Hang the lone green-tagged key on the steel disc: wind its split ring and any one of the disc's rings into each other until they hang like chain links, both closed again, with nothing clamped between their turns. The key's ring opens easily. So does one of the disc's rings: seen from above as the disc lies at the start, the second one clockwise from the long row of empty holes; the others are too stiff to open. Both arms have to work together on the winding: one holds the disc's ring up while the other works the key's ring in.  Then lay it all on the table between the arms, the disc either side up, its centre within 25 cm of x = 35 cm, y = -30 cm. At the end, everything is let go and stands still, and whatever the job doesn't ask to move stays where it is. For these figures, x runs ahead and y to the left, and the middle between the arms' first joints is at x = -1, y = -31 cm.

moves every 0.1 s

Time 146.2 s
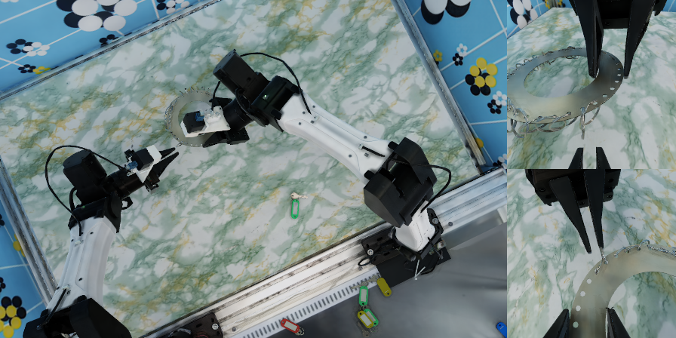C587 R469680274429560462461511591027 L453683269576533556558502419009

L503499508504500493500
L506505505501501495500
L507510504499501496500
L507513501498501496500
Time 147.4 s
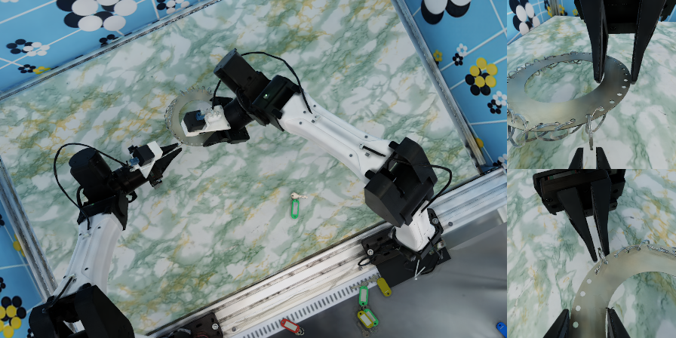C587 R470679274429560463461511591026 L455685271578529556558500419009

R499500498 L498497500
L496496501
L496496501
L497496500
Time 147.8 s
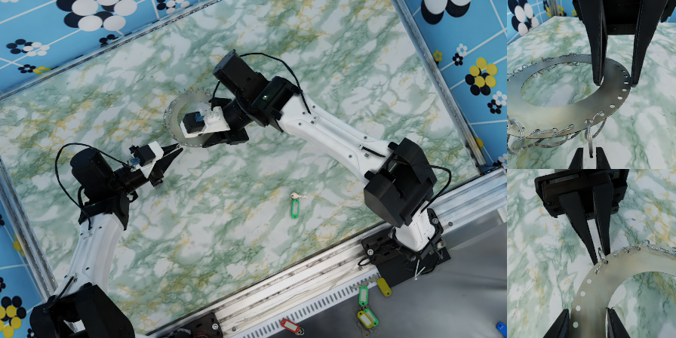C587 R469679274429559462460511591026 L455685271578528556558500419009

L498497500
L499497500
L499497500
L499497500
L499497500
L499497500
R500501500496500505490 L498494500502500498500
R500501500492500510490 L497490499504500496500
R500501499489500514490 L497487498506500494500
R499498501488500517490 L496485499506500493500
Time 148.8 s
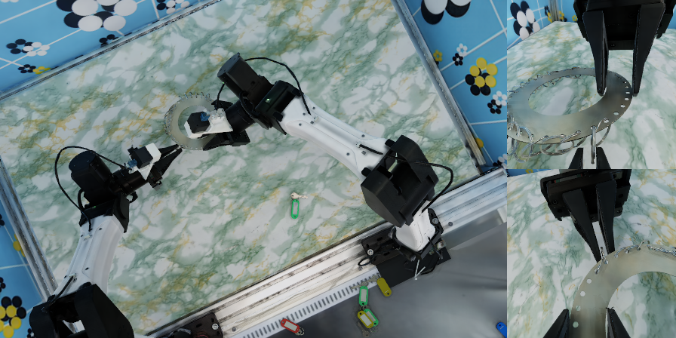C587 R469682272425551458459515590026 L455684270579524557558499419009

R497493503489500519490 L497483500507501493500
R495489502490499520490 L497482501508501493500
R495488501492499517490 L498486500506501495500
R495489501492499517490 L497488500505500495500
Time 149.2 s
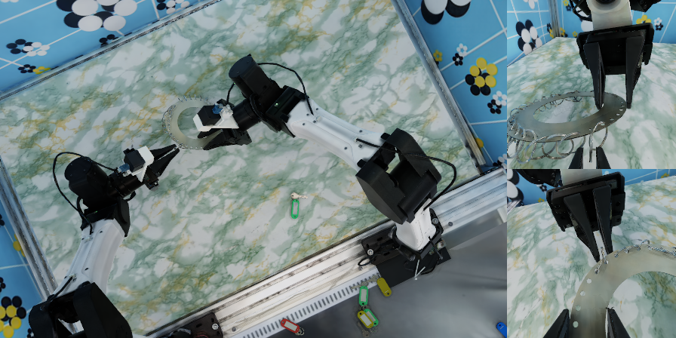C587 R469681272418533454457518589026 L455680270581516557558500418009

R496491502491499516490 L497489500505500495500
R497495503492499514490 L497492500504500495500
R498499504495499509490 L497496501503500497500
R498505504497500505490 L497500502
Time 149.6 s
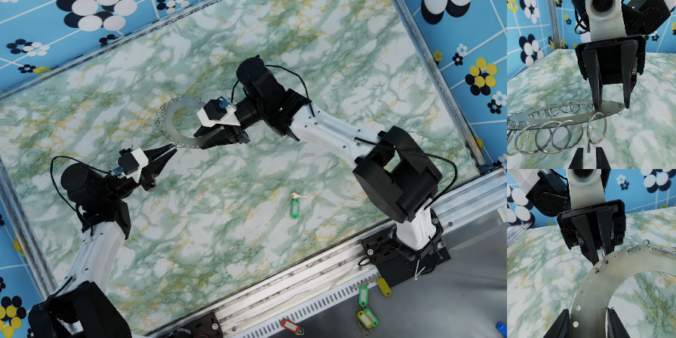C587 R468675272415519451453517587026 L454675270582510557557502418009

R500513503 L498506502
R500519502497501498490 L498508502
R501521502497501497490 L497509502
R501520503498502496490 L498509501
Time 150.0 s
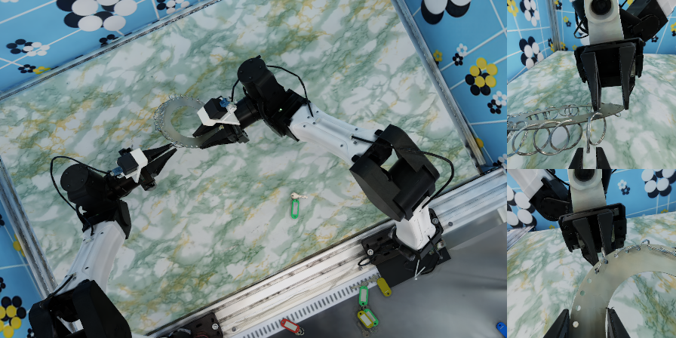C587 R468676273415517450453517586026 L454676270582509557557502418009

R501515502498502497490 L498507501
R501507502 L499504501
R499502502 L499502501
R499500502
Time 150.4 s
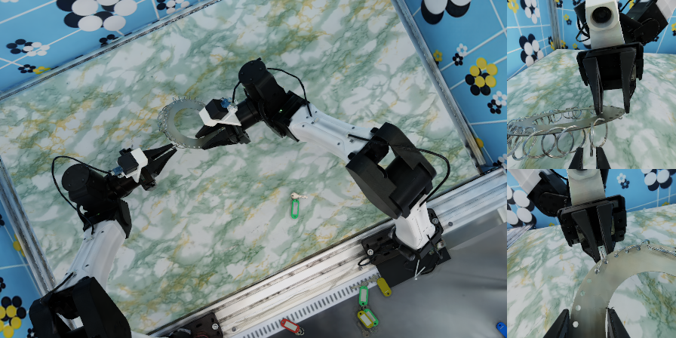C587 R468679273415517450454520586026 L454677270582509557557501418009

R499500502
hold
hold
hold
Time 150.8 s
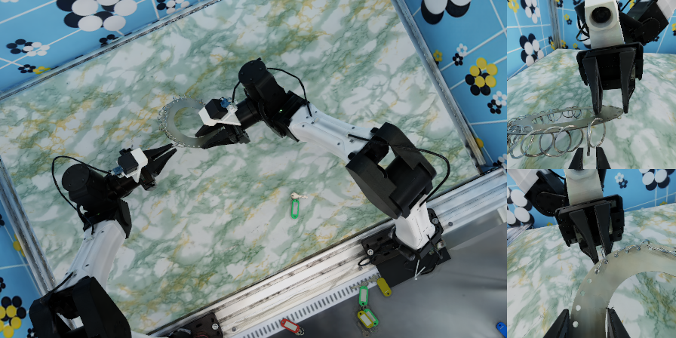C587 R468679273415518451454519587026 L454677270581509557557501418009

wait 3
L501501500
L503502501
L504503501
L505504501
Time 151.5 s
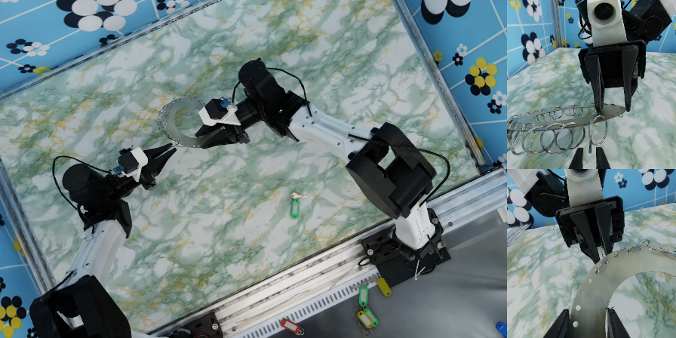C587 R468679273414518451455519587026 L453678270581510558558501419009

L505502501
L505501500
L505499500
L505499500
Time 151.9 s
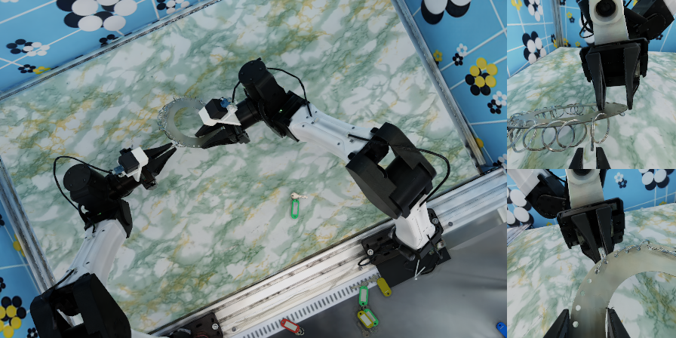C587 R468679273414518451455519587026 L453678271580510559559501419009

L504499499
L504500499
L504500499
L503499500
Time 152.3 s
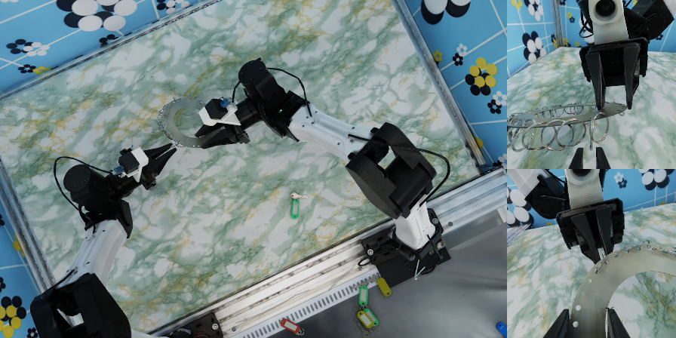C587 R468679273414518451455519587026 L453678270580510559559501419009

L503499500
L503499500
hold
hold
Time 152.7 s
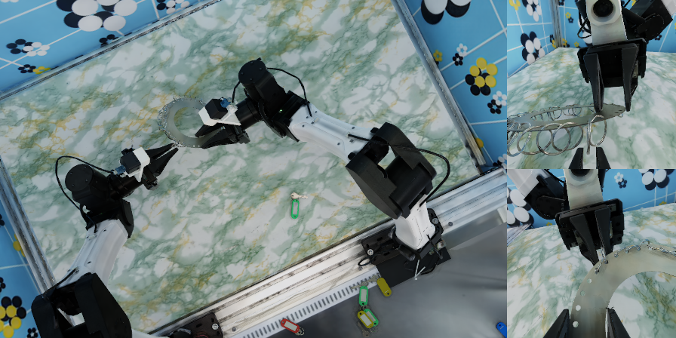C587 R468679273414518451455519587026 L454678270581510558558501419009

hold
hold
L500499501
L501499502
L501499502
L501499502
L500499502
L500499502
L500499502
L500499502
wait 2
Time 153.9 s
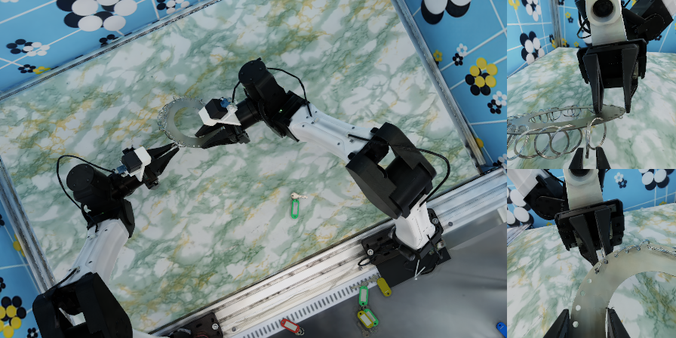C587 R468679273414518451455519587026 L455678271581510558558500419009

hold
hold
L499499501501500500491
L499499500500500500491
hold
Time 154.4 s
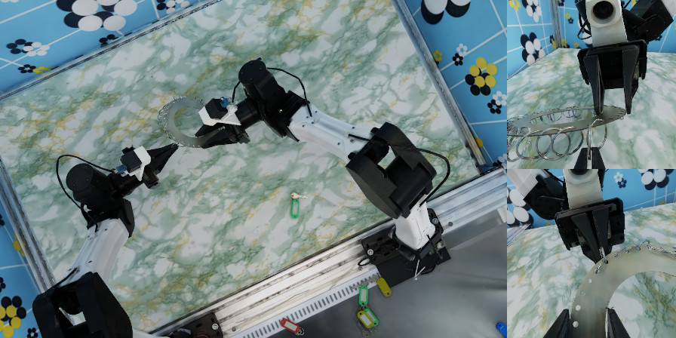C587 R468679273414518452455519587026 L455678271581509558558501419003

hold
hold
hold
hold
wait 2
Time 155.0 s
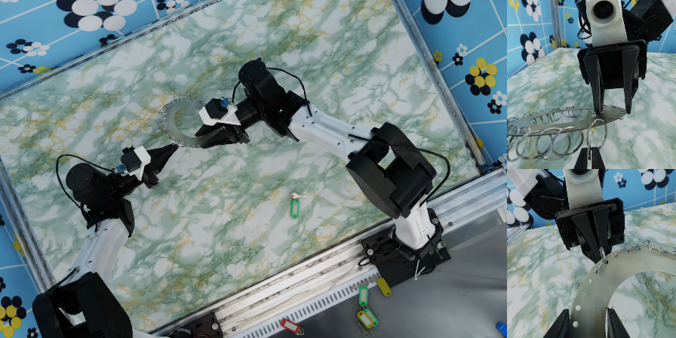C587 R468679273414518452455520587026 L455678271581510558558500419003

hold
hold
L500500500500500500514
L501500500501500500506
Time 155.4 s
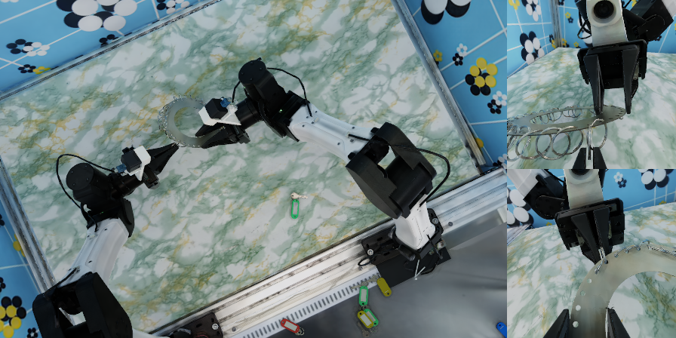C587 R468679273414518452455520587026 L455678271581510558558500419008

hold
hold
hold
hold
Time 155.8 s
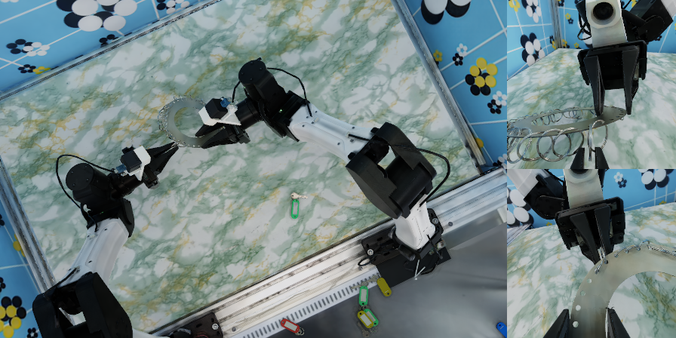C587 R468679273414518451455520587026 L455678271581509558558501419007

hold
L499501498
L498502497
L498502497
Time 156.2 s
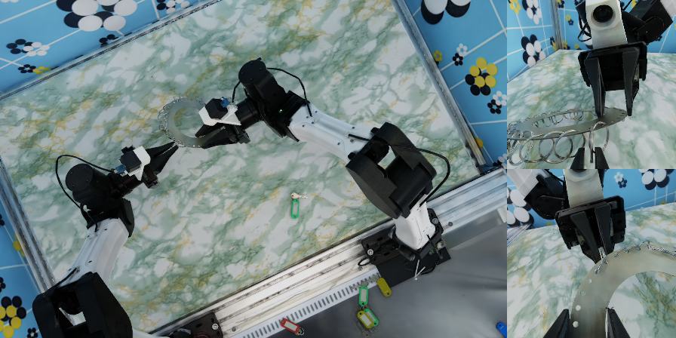C587 R468679273414518451455520587026 L455677271581509558558502419007

L500502497
L500502497
L500502497
L500502497
L500502497
L500502497
L500501498
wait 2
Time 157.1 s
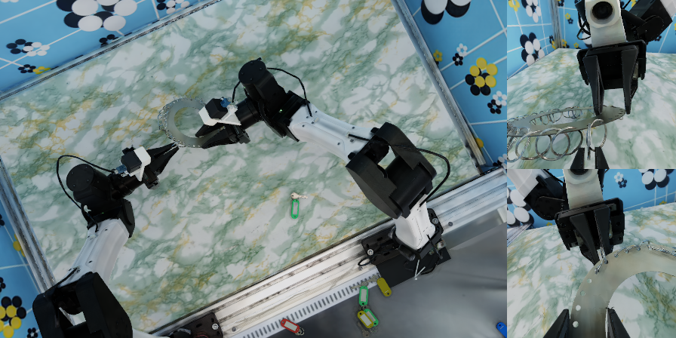C587 R468679273414518451455520587026 L455678271581509558558501419007

hold
L499500499502500498500
L499500500503500496500
L499501500504500494500
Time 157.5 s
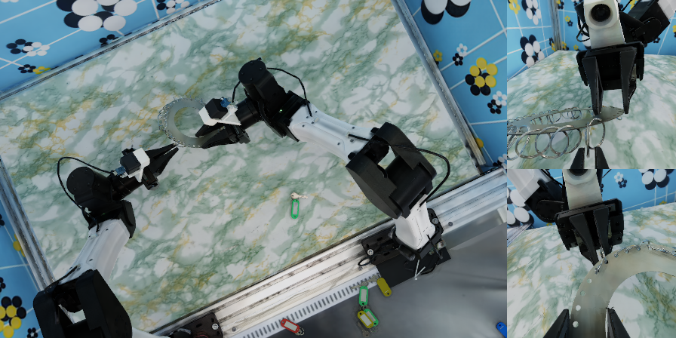C587 R468679273414518451455520587026 L455678270581507558558500418007

L499501501505500493500
L499497501505500495500
L499493501504500498500
L499491501504500500500
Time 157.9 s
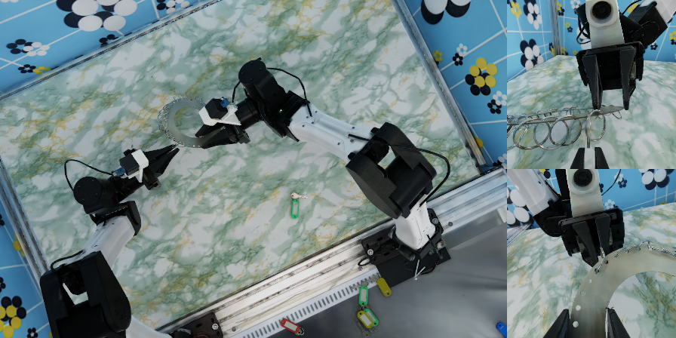C587 R468679273414518451455520587026 L455680270582502557557499418007

L499493501
L499494502
L499496502
L499498502
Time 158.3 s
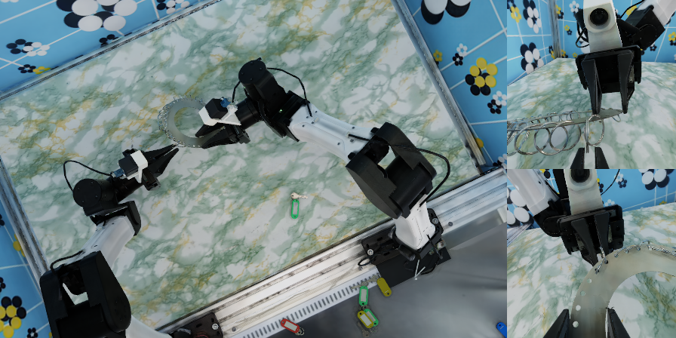C587 R468679273414518451455520587026 L455678270582501557557501418007

L499499502
L499499502
L499499502
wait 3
L499498502
L499496502
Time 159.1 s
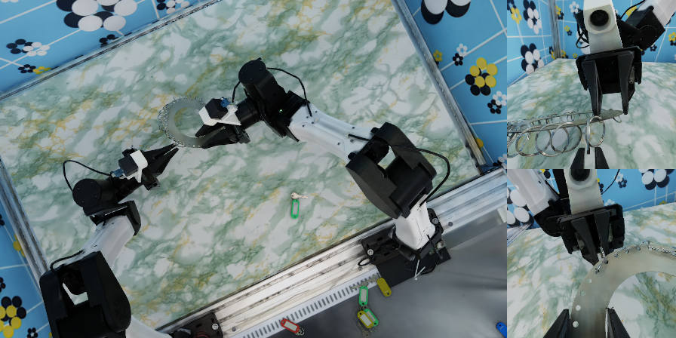C587 R468679273414518451455520587026 L454678270582501557557501418007

L499497501
L500498501
L500497500
L500497500
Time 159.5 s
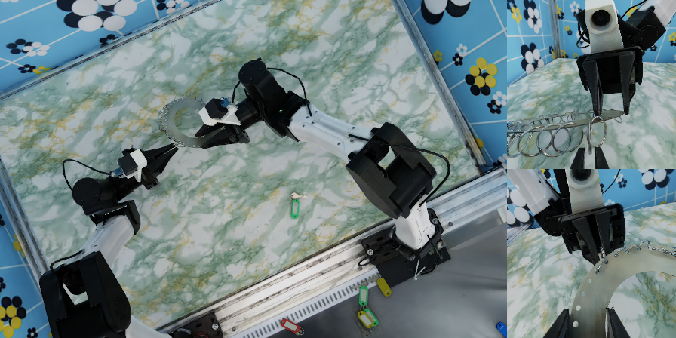C587 R468679273414518451455520587026 L454678271582501557557500418007

L500497500
L500497500
L500497500
L500497500
L500497500
L500497500
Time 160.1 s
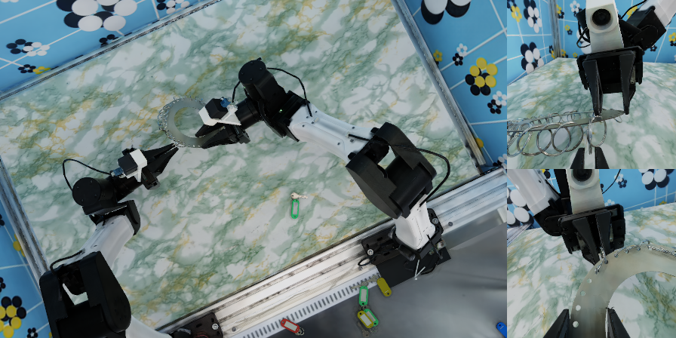C587 R468679273414518451455520587026 L454678271582501557557500418007

L500497500
L500498500
hold
hold
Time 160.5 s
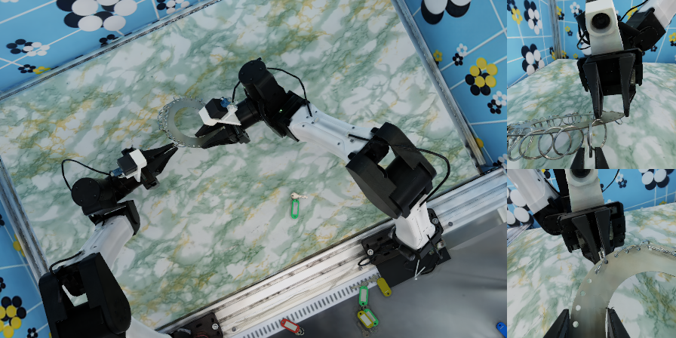C587 R468679273414518451455520587026 L454677271582501557557501418007

L500500500500500499493
L500501500500500499493
hold
hold
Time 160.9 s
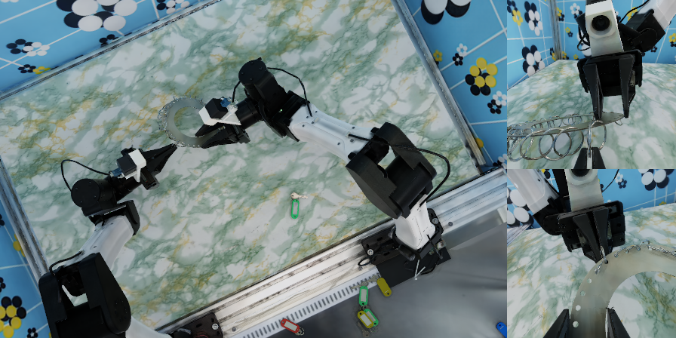C587 R468679273414518451455519587026 L454677271582500557557501418003

L500502500
L500503500
L500504500
L500504500
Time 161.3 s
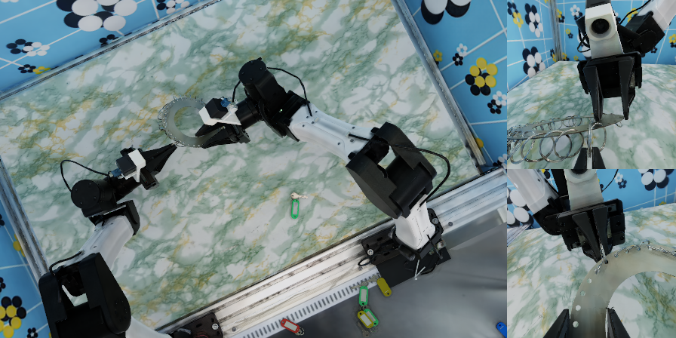C587 R468679273414518452455519587026 L454676271582500557557502418003

L500505500
L500505500
L500505500
L500505500
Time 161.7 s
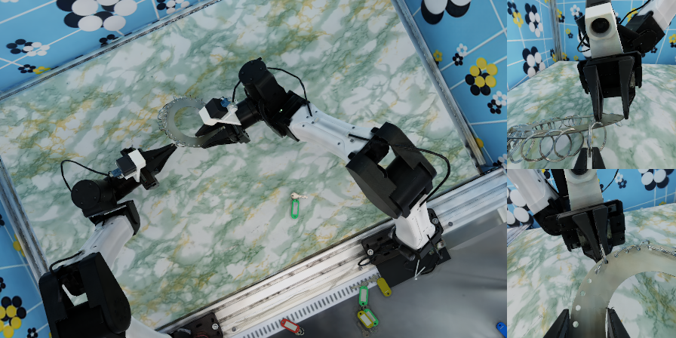C587 R468679273414518451455519587026 L454677271582500557557502418003

L500504500
L500502500
hold
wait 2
R500498500504500495490
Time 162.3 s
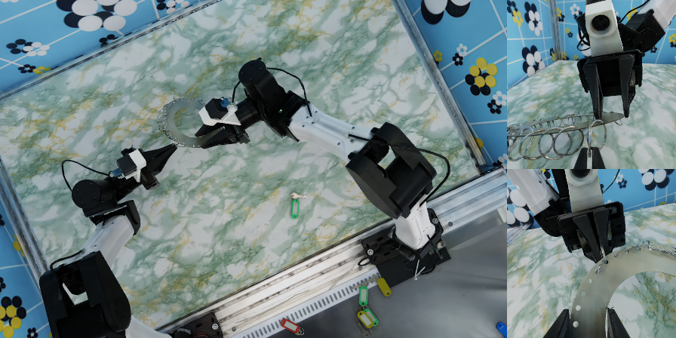C587 R468679273415518451455520587026 L454677271582500557557501418003

R500495500508500490490
R500491500511500486490
R501489501513501484490
R503493499511501486490
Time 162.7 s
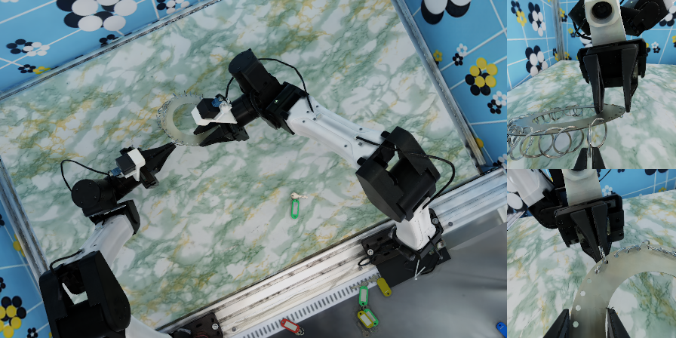C587 R468677274417531453457518588026 L453677271581500559559502419003

R504495498511501486490 L502501498
R504494498512501485490 L503501498
R504494498510501488490 L502501498
R504496498507500491490 L502500498
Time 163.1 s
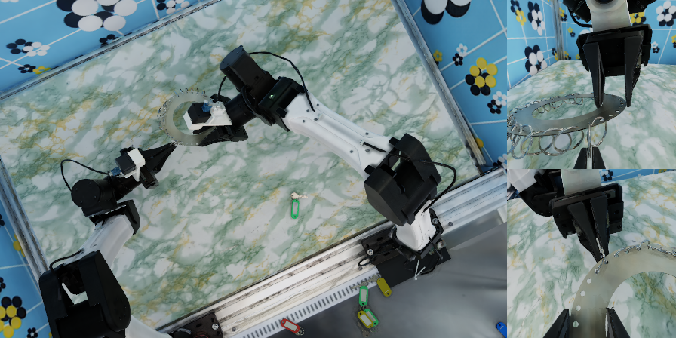C587 R468675274422545457459515590026 L454677271581500558558501419003

R504498499505500495490 L502500498
R503498499503500497490
R502498500503500498490
R501497499
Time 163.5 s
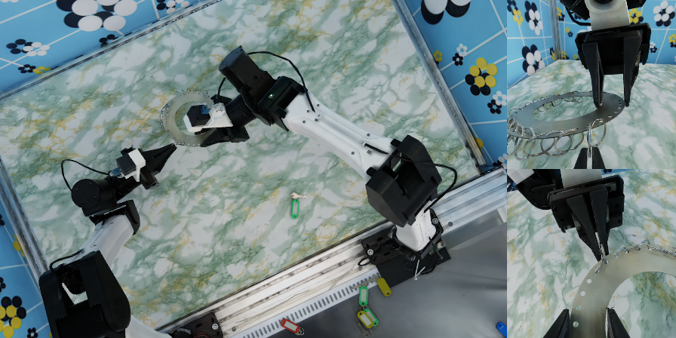C587 R469676274423549458460515590026 L454677271582500557557501418003

R500495500
R500495500
R500495500
R500496501
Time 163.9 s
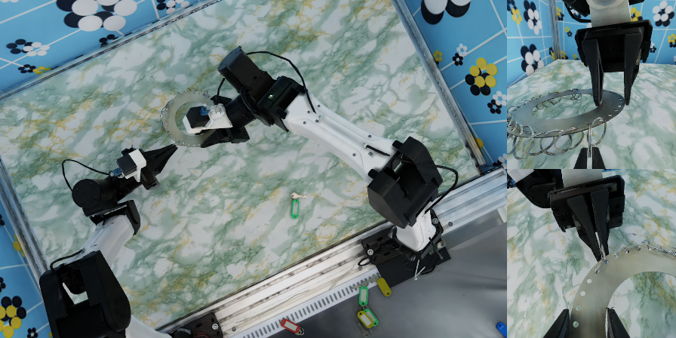C587 R469676274424550458460514590026 L454678270582500557557500418003

R499497501
R499498501
R499498501
R499498501
R499498501 L499499501500499501514
R499498500 L499499501500499501505
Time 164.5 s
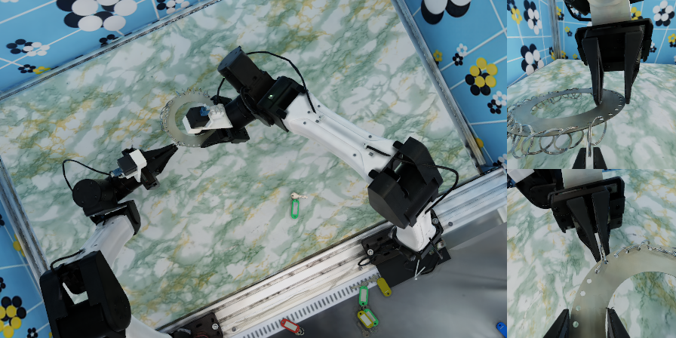C587 R469675274424550458459514590026 L454678270582500557557500418008

hold
L500496500
R500502500 L500495500
R500503500 L500494500
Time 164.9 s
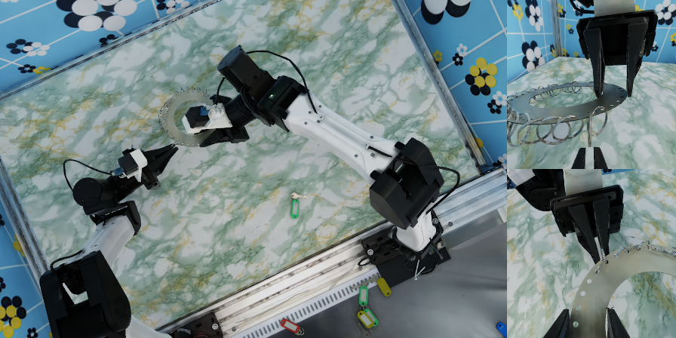C587 R469674274424550459459513591026 L454679271582501558558499418006

R500503500 L500494500
R500503499 L500495500
R500503499 L500498500
R500506499495500505490
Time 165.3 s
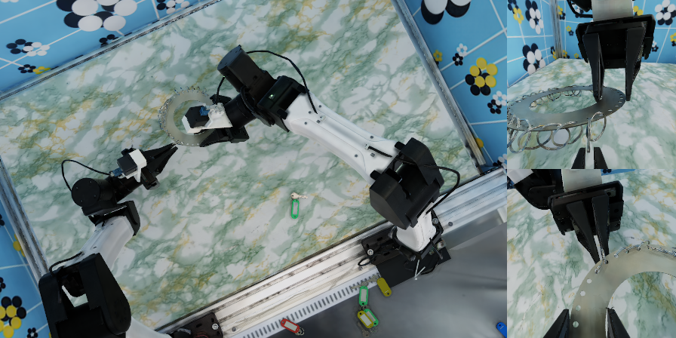C587 R468674274423549459459512591026 L454677271582501558558501418006

R500509499491499510490
R501513497488499513490 L500502500
R501512498486499515490 L500502500
R500508499489499512490 L500502500
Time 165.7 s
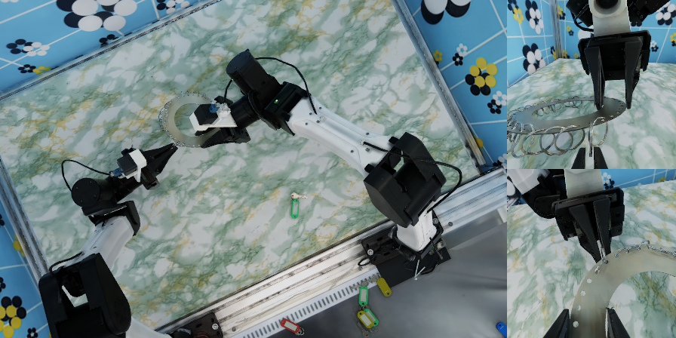C587 R469676273418536455458515589026 L454677271582501558558501418006

R498506499489498513490 L500502500
R498510499489498514490 L500503501
R500516498489498510490 L500503501
R501521498491499505490 L500503501
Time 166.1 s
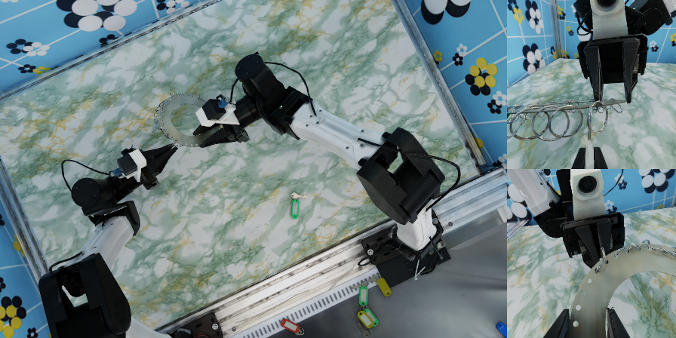C587 R468674273415521452454515588026 L454677271582501558558501418006

R501518499494500501490 L500503501
R501516499495500499490 L500503501
R502518499496500498490 L500502501
R502521499495500497490 L500503501
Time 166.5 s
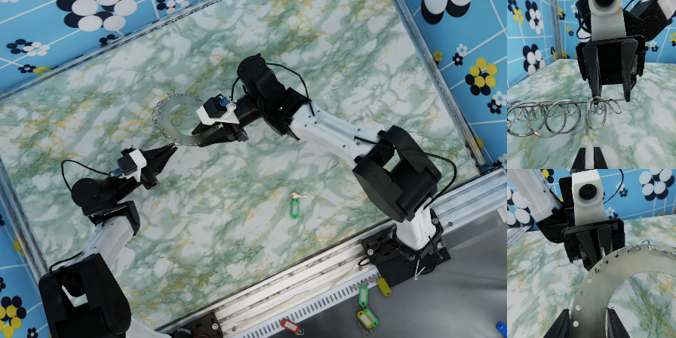C587 R467674273414517451453514587026 L454677271582501558558501418006

R503521499496501496490 L500503501
R502518499496501496490 L500503500
R501509500 L500503500
hold
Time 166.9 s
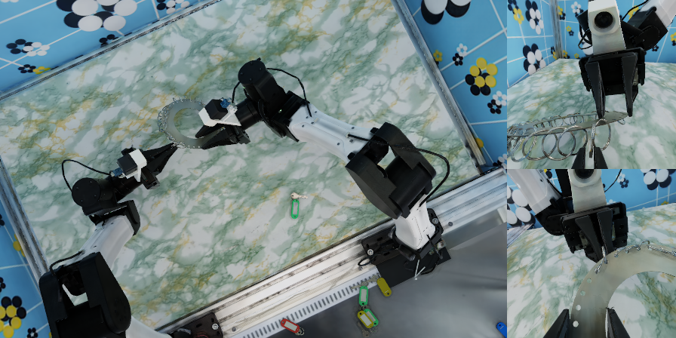C587 R468679273415518451454520586026 L454678271582501558558501418006

R499499502
R499499502
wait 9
L500500500500500500494
L500500500500500500494
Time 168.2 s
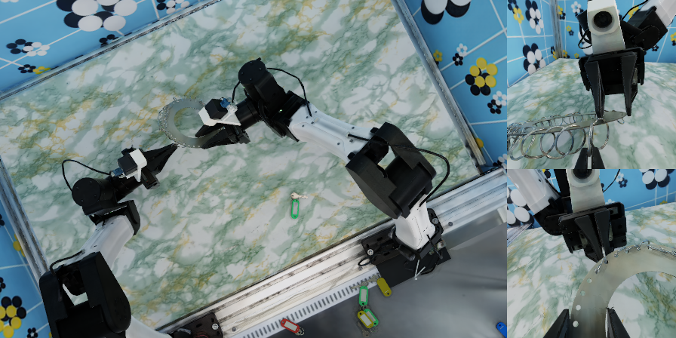C587 R468679273415518451455520587026 L454678271582501558558501418002

hold
hold
hold
hold
hold
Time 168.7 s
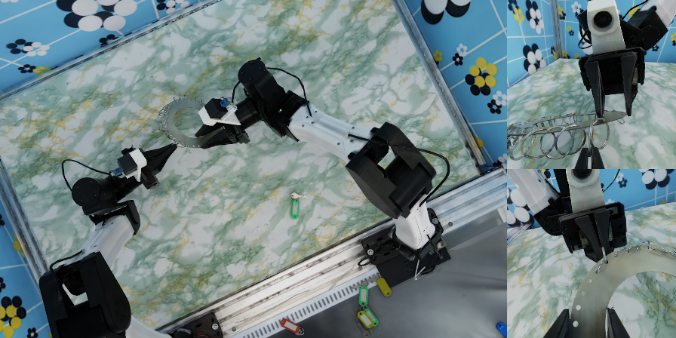C587 R468679273415518451455520587026 L454678271581501558558501419002

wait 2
R500500497496504502490
R500502495492509503490 L500500499
R500503492488513504490
R500503493486515504490 L500500498
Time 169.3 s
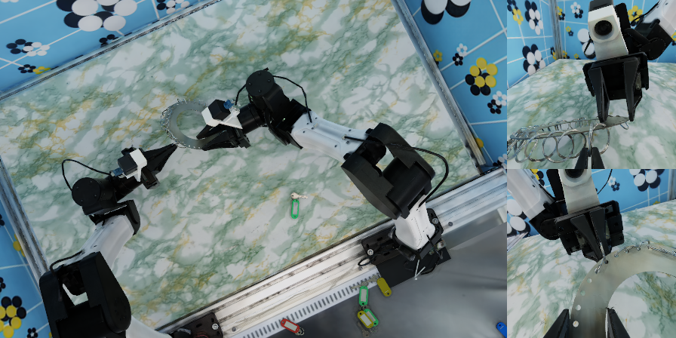C587 R468680272411514457461526588026 L454678271582501558558502418002

R498499494485516505490
R498499494484517505490 L500499499
R499499495488513504490
R499499495488513504490
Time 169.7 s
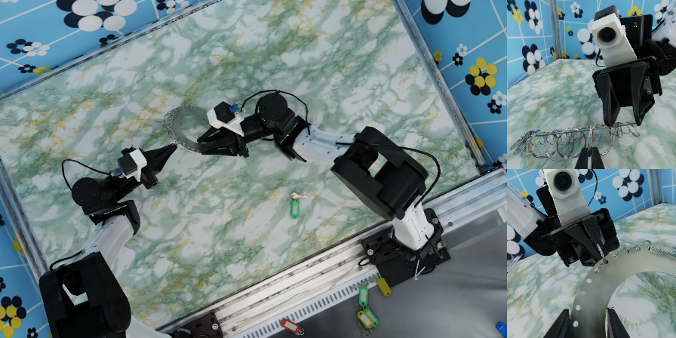C587 R468680270406506467471536589026 L454678271582501558558501418002

R499501494486514504490 L501499500
R499503492484517504490 L502498500
R498504491483518504490 L503498500
R499503494487513503490 L503498500
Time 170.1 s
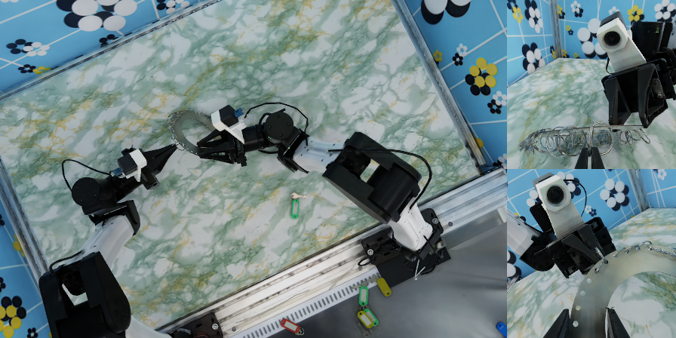C587 R467680268402499479481546587026 L454678271582501558558501418002

R499503497491510502490 L502496501
R501502499494506501490 L501496502
R502503499496505501490 L502496502
R502503499497505501490 L503496502
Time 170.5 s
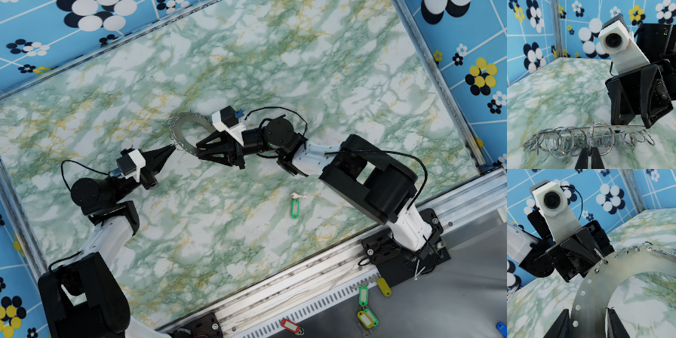C587 R467680268402498482483549585026 L453678271581501558558500419002

R502503499497505501490 L503496501
R502503499498504500490 L502496501
R501503500 L502496501
R500503500 L501496501
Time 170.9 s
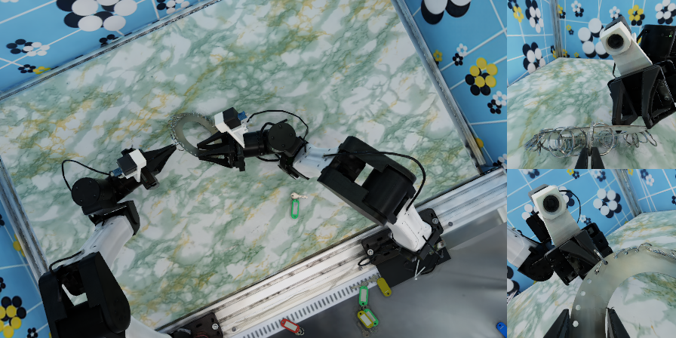C587 R467680268401496485485551585026 L454678271582501558558500418002

R500503500 L501496501
R500503500 L501496501
R500503500 L501496501
R500503500 L500496501
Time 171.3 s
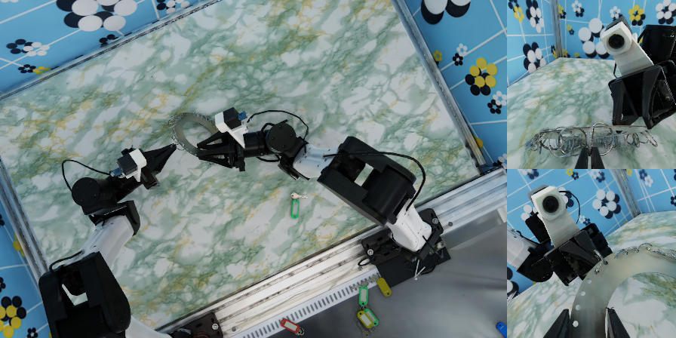C587 R467680268401496486486551585026 L454678271581501558558500419002

R500503500 L501496501
R500503499 L500496500
R500503499 L500497500
R500503499 L501497500
R500503499 L501497500
R500505499 L500499500
R500507499 L500501500
R500507499499499499516
R500507499499499499516
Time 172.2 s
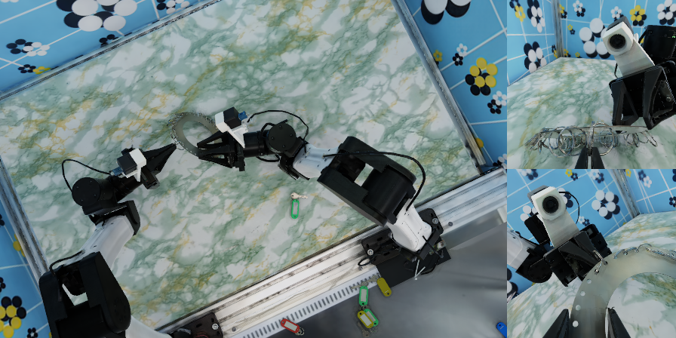C587 R467681268401496487487551585034 L454678271581501558558499419002

R500507499499499499515
R500504498
R500502497 L497501499
R500501496 L497501499
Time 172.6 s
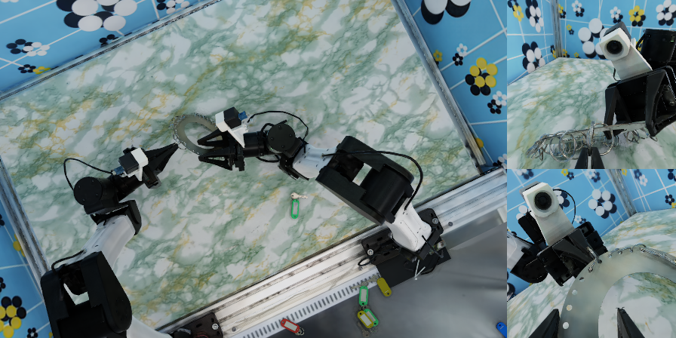C587 R467682268401497488488551585041 L455678271581501558558499419002

R500501497 L497501499
R500500497 L498501499
R509498499
R517496501
